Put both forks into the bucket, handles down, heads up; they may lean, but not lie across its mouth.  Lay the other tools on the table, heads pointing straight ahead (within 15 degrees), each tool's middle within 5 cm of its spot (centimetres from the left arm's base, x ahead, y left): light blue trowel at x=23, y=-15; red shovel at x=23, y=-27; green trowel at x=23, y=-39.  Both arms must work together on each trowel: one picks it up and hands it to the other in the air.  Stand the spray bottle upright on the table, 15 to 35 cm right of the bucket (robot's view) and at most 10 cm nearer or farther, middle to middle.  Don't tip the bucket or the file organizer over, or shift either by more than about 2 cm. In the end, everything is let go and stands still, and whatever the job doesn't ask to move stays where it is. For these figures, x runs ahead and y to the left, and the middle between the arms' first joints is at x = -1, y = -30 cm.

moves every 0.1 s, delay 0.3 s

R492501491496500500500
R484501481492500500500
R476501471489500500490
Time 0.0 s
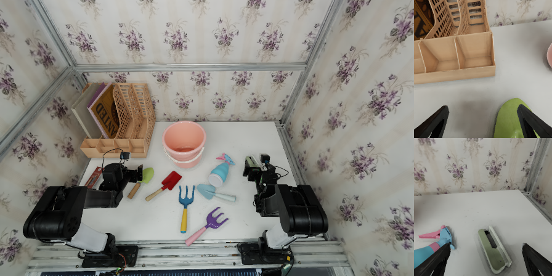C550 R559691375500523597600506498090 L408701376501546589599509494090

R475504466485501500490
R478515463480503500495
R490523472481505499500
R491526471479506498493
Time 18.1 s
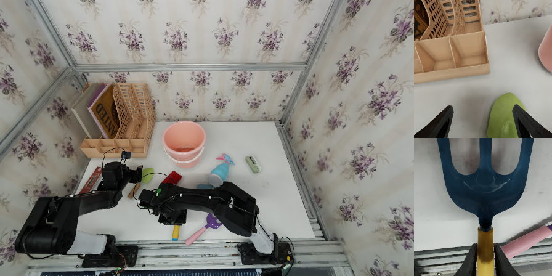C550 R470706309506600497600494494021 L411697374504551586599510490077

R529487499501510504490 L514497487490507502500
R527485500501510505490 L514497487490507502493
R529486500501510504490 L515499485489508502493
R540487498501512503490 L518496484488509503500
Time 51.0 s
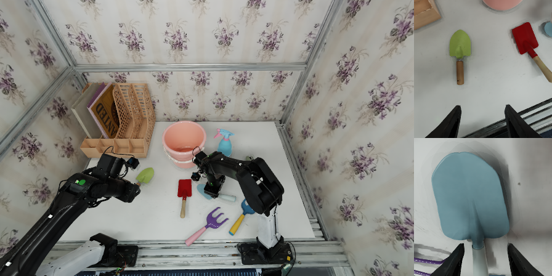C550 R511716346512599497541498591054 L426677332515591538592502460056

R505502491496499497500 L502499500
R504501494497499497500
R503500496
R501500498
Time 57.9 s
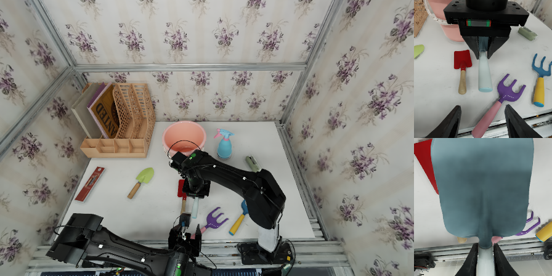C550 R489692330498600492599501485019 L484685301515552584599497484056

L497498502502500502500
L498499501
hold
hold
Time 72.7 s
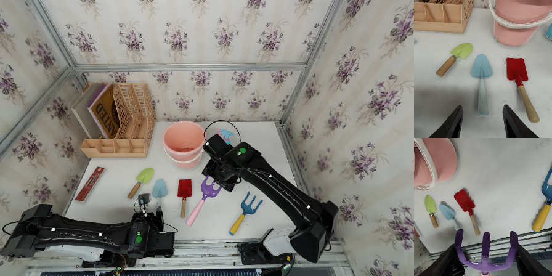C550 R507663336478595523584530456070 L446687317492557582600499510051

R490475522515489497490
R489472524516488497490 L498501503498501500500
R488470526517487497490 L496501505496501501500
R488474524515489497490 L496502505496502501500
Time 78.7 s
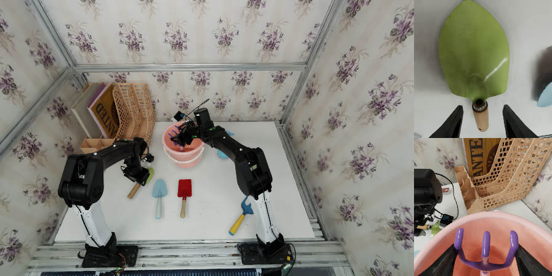C550 R461671401416544531536502593070 L417713357492599487590501456051

R493504503503497503490 L497510493497499500500
R493504503503497503490 L497510493497499500500
R494502503503498503490 L497509494497499500500
R496499503503499503490 L497506496
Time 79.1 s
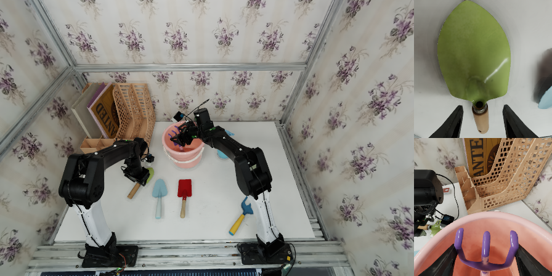C550 R460671401415544530535503594070 L417714357492599487590501456051

R498497502503499502490 L498503499
hold
hold
R501503499
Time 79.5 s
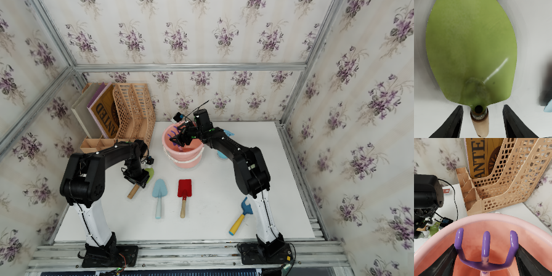C550 R459672402414541530533501594070 L416716356492599485590500456051

R501504499
R501504499
R501503500
R500502500
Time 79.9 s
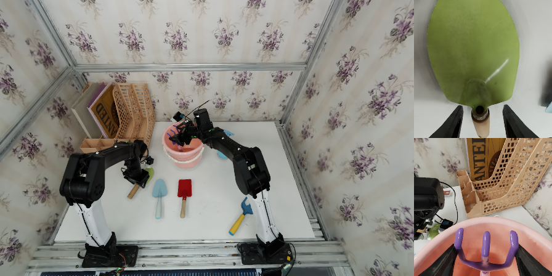C550 R459671402413540530532500595070 L416717356492599485590500457051

hold
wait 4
L500499500500501500460
L500499500500501500460
L500499500500500500467
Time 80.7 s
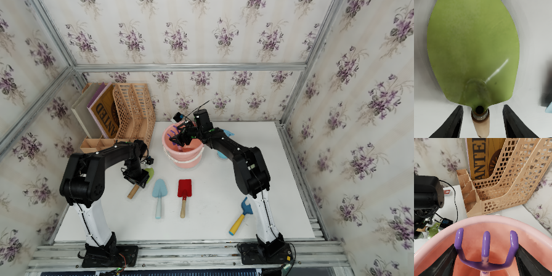C550 R459672402413540530532500595070 L416717356492599485590500456051

L500500500500500500478
L500500500500500500478
L500499500500500500478
R501499500500501500514 L500493500
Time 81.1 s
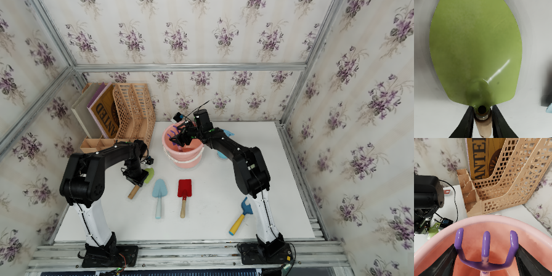C550 R459672402413540529532500595070 L416717356492599485590501456022

R501499501500501500512 L500487500
R501499501500501500511 L500476499
L500465499
R506490498 L503455498502499500490
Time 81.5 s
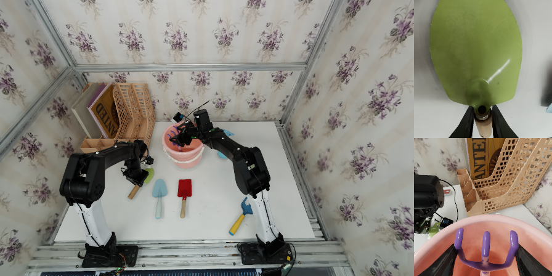C550 R459672402413540529532501595076 L416717356492599485590501456022

R513480496 L505447495504497499490
R520469490 L509456486504494499490
R525456485 L512468478504492499490
R529446483 L515480473503490499490
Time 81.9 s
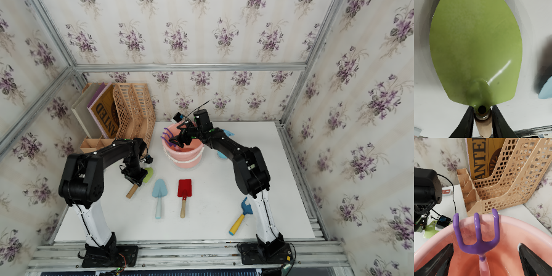C550 R459672402413541529532501595081 L416711355491598482590500456022

R527450473503502502500 L518488470502489499490
R524465461502503501500 L520489472502488498490
R521479454500504500500 L521489476504487498490
R518482458501507501495 L523488478504486498490
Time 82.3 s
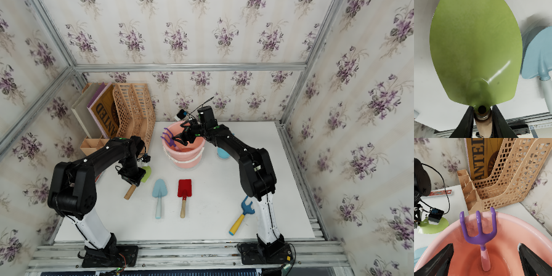C550 R465664399414541531534501594081 L417703348492598484592501461022

R515482459502508502495 L524488479505486498490
R513482458503508503500 L525489481505486498490
R508480473504507503500 L519491487504488498490
R509480474504507503500 L520490489504488498490
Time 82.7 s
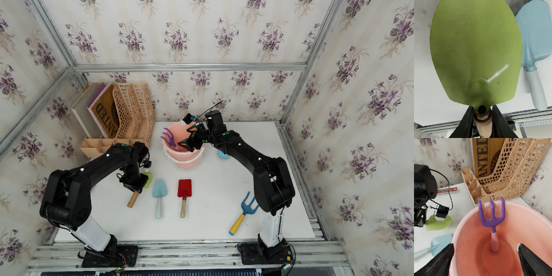C550 R473662385417544533538503592079 L423702340493599484595502469022

R511482472504508503500 L523490489504487498490
R514488461503509502500 L527489486504487498490
R510485472503507503500 L521490489504489498490
R510482474504508503494 L521490491503488498490
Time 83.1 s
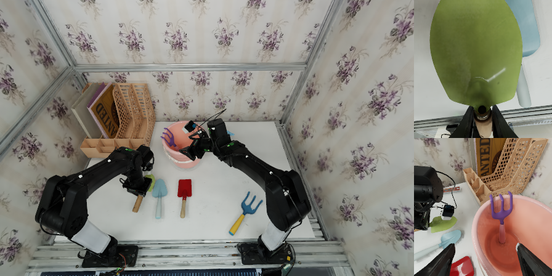C550 R476660374418544538543502590077 L428700335495599485598502478022

R512485473503509503494 L523490491503487498490
R515491462502510502500 L528488490503487498490
R511488472502507503500 L523488493503490498490
R513487474502508503500 L524487496504489497490
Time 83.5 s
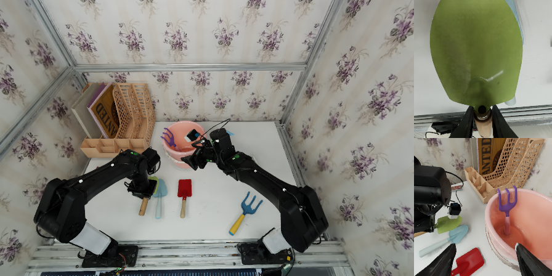C550 R479659363421544543548501588073 L435699332496599487599502486022

R514492473501510502500 L526485498505488497490
R517498462500510501500 L532483499505487497490
R513495472500508501500 L526485500504490497490
R515495475500510501494 L526486500504489497490
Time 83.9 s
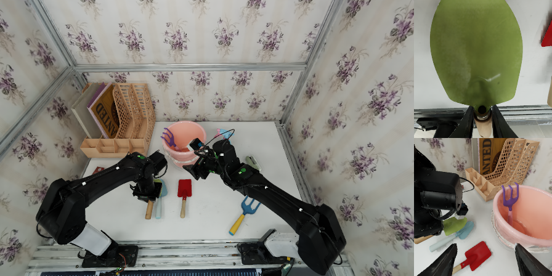C550 R482657353423542547552500585072 L441699328496599487600503493022

R516499473499512501494 L526489498502488498490
R518504462498512500500 L531488497502488499490
R517500475498510501500 L525489499502490499490
R516502479499514501500 L522490500502490499490
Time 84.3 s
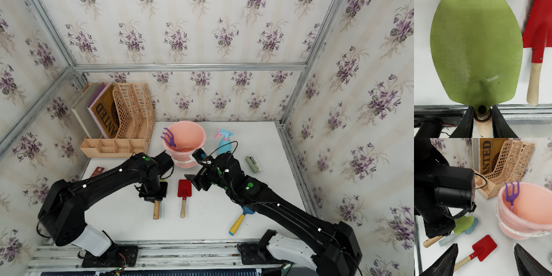C550 R484656342425541552556499583068 L448696327499599489600501501022

R513509476498516500500 L520490499502490499490
R512514465498517499500 L524490498502490499490
R512514467498521500495 L523490498503492498490
R511516474499526501495 L520490498502492498490
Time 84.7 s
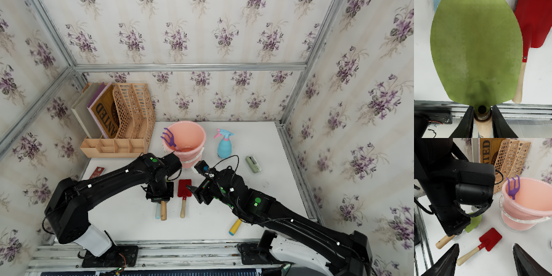C550 R486657330427541555561500580067 L455695326500600490600501508022

R510519480499528501500 L517491499502493498490
R506523486500531501500 L514492501502494498490
R502523491501532502500 L510493501501496499490
R500514494502530505500 L507493501501497499490
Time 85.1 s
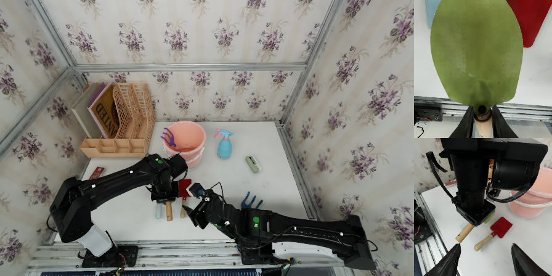C550 R484662314433544560566500575063 L460694325500600491599501514022

R493508497503529508500 L507493502501498498490
R489506498503528510500 L506493501
R487508498503526508500 L506493501
R488510498503523507500 L505494501
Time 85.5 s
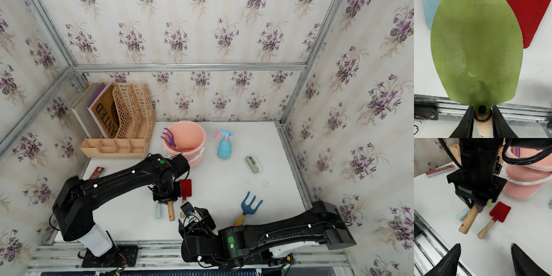C550 R481675306451549572581494559062 L461694325500600491599501517022

R491508499504520506500 L504495500
R493505500505517506500 L502497499
R495503500505515504500
R498499501505512503500
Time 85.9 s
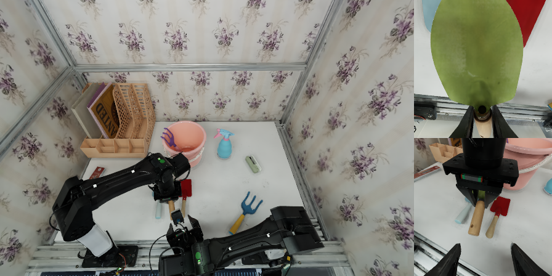C550 R473682303466548581591497540062 L463693326502600492598500518022

R499496502505510502500
R501495502506508501500
R501495502506506500500
R501495502506505500500
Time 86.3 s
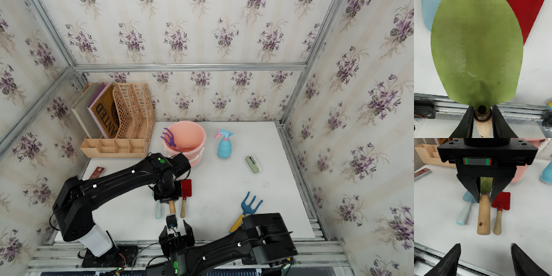C550 R469687302476548584596500528062 L463692325502600492598500518022

R501495502506505499500
R499494501506504499500
R500493501507503499500
R503492502507502498500
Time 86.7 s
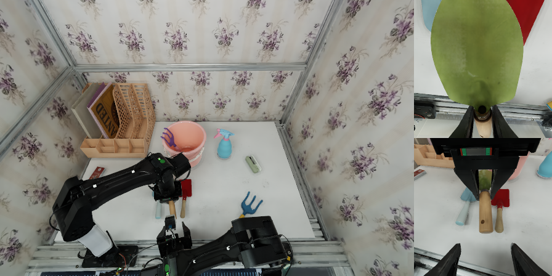C550 R467689302480548585598502522062 L463692325502600492598500518022

R505490503507501498500
R504488503507501498500
R504488503507500498500
R503488503507500498500
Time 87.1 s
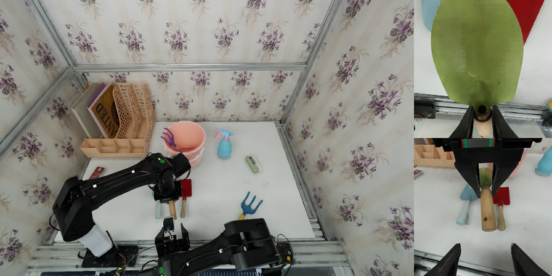C550 R466691301483548586598502519062 L463692325502600492598500518022

R503491503506500498500
R502493502504500499500
R502496502
hold
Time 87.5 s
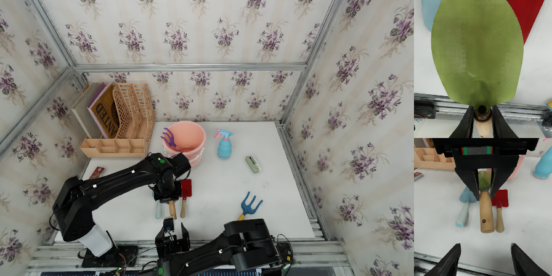C550 R467689302483546587598501518062 L463692325502600492598500518022

hold
hold
hold
R499506508
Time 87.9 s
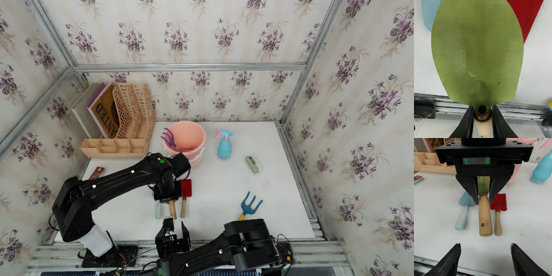C550 R467688302484543589598500518062 L463692325502600492598499518022

R497510517
R495516527
R492516535
R490511531
R488506522498498503500
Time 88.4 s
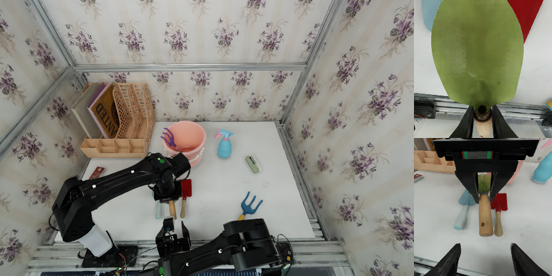C550 R467690304484543589598498519062 L463692325502600492598499518022

R488501511498498504500
R491498505498498504500
R494498502498499503500
R497499502498499503500
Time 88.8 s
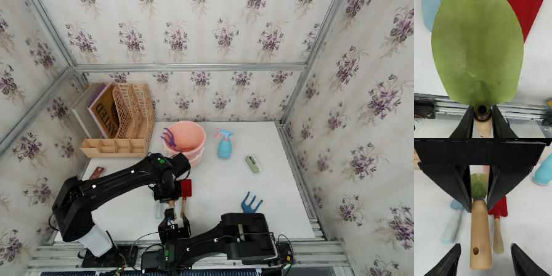C550 R467695313486543589598496517062 L463692325502600492598499518022

R498499502497500502460
R498499502497500502460
R499499502497500502460
R499498501498500502477
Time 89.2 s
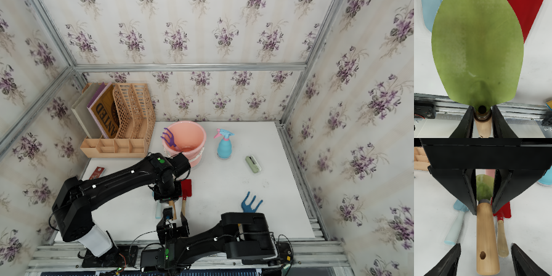C550 R465695313484542589598497519053 L463692325502600492598499518022

R499499501498500502478
R499499501498500502478
R499499501499500502478
hold
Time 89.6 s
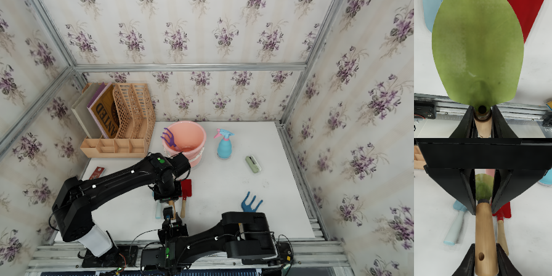C550 R465695314484543589598497519023 L463692326502600492598499518022

hold
L500501500500500500531
L500501500500500500531
L500501500500500500525
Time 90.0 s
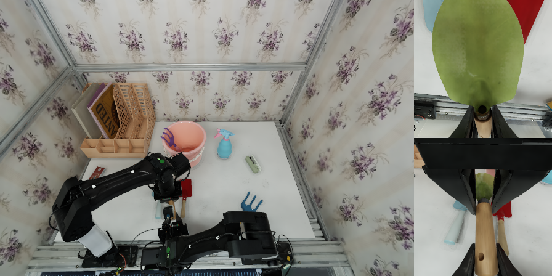C550 R465695314484544588598498520023 L463692326502600493598500518022

R501498499
R501498498
R501499498
R501499498 L499498501
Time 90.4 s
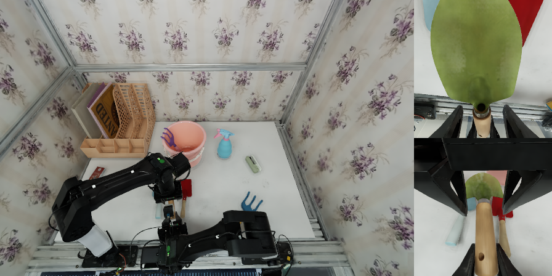C550 R465695314483545588598500519023 L463692326502600493598499518051

L499495501
L499490503
L498486503
R510501500 L496482503
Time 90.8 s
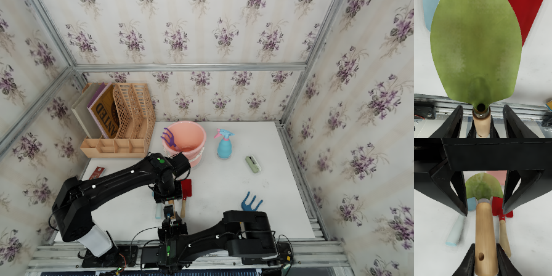C550 R465695314483545588598500519023 L463692326502600493598499518051

R519503499500501499490 L494481503
R532506498500502500490 L490480502498500503500
R537507497499503501490 L486481502498499503500
R532507496499503501490 L485487500498499503500
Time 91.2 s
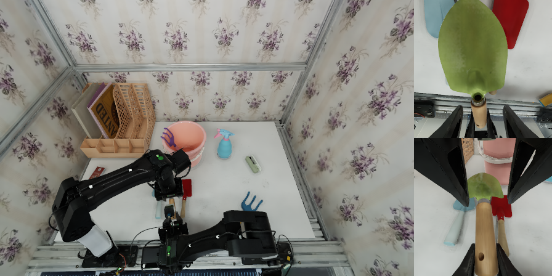C550 R466695314484545588598499518023 L465687327504600495598497518051

R533508496499503501490 L481491498
R535509496498504501490 L479492497500500501500
R543512496498504499490 L477492498
R544513502497505499490 L475496496501500500500
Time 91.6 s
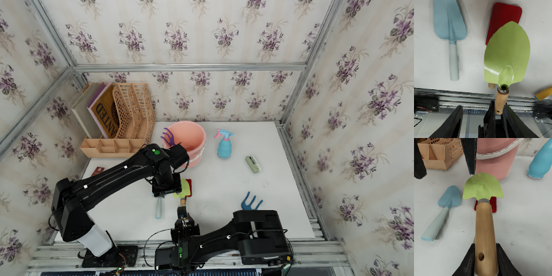C550 R477697314486546588599499516023 L463681328505600495598497518051

R544515507496506499490 L474501494
R543516511495507499490 L475504494500500502500
R535520517494507499490 L477503495
R527522522493508500490 L479504496500500501500
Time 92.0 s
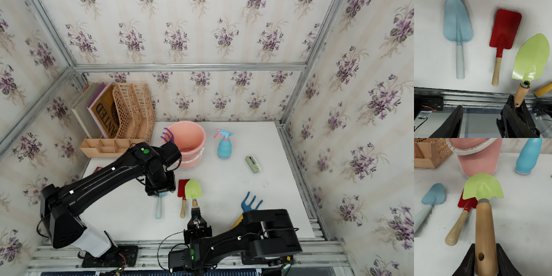C550 R490699314489546588599500512023 L458677328508600498598493518051

R518523522493506500490 L481504497500500501500
R506517513494503500490 L486505498
R498518504495499500490 L488505499500501501500
R494520500496498500490 L489505500
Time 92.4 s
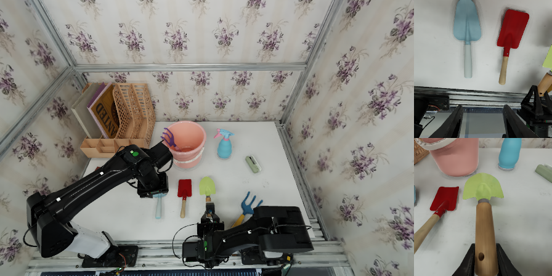C550 R503704320498549587600500503023 L452677326509600499598492519051

R497524499497498498490 L488505499
R500525499497499497490 L490505500
R500522499497499497490 L491505499
R500517499497499498490 L492506499
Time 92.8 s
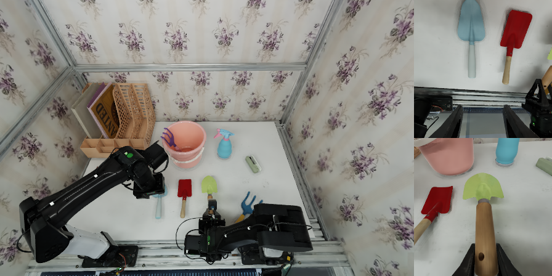C550 R503707322498550586600503501023 L450676326509600500598491518051

R500517499497499498490 L491506499499499501500
R501518499497499497490 L490506498
R502520499497499496490 L490505498
R502519499497499496490 L492504499
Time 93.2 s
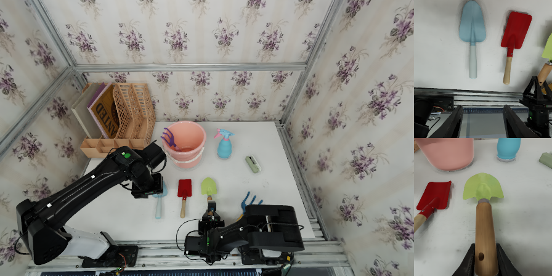C550 R503711322497550586600503501023 L449676326510600501598490517051

R502515499497499496490 L493505500
R502512499497500497490 L494506500
R503511499497500497490 L494506499
R503511499497500496490 L495506499
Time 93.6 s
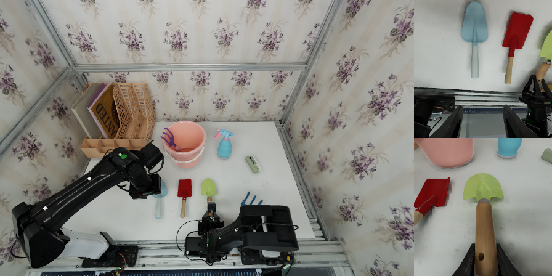C550 R503713322497550586600503501023 L447676325510599502598490518051

R503511499497499496490 L495506499
R503509499498500497490 L496505499
R502505500 L497504499
R501503500 L499503499
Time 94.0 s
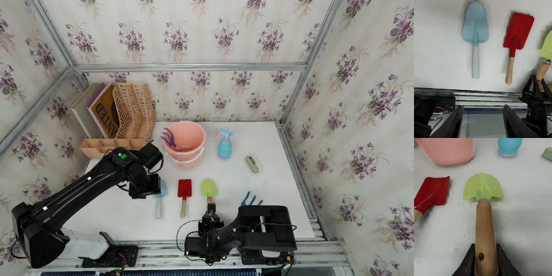C550 R503714322498551586600502501023 L447676325510600501598490518051

hold
hold
hold
hold
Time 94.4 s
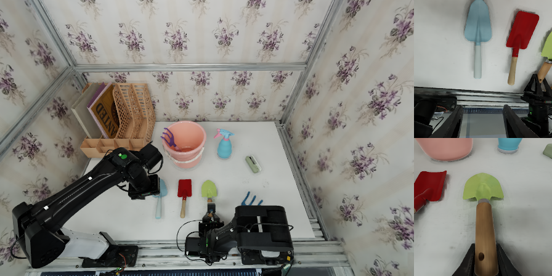C550 R503716322499552585600500501023 L446677325509600500598491518051

R500499500500500500530
R500499500500500500530
R500499500500500500526
hold
hold
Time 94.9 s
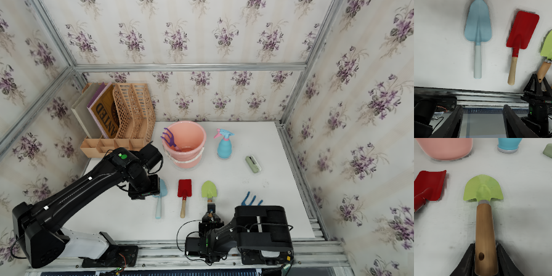C550 R503716322499553585600500501038 L446677325509600500598491518051

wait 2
R500488496
R501477493
R504460489497501502500
R509449487494503503500
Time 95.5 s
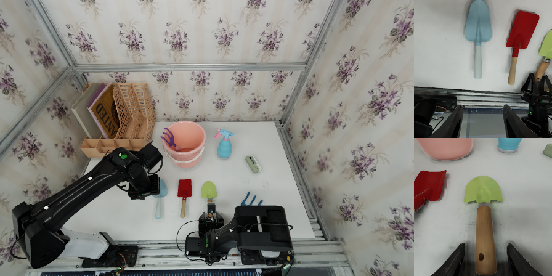C550 R504716322499553585600500501052 L446677325509600500598491518052

R522464493488506503506
R534485500482508502506
R542504505477510500507
R542511506475510501500
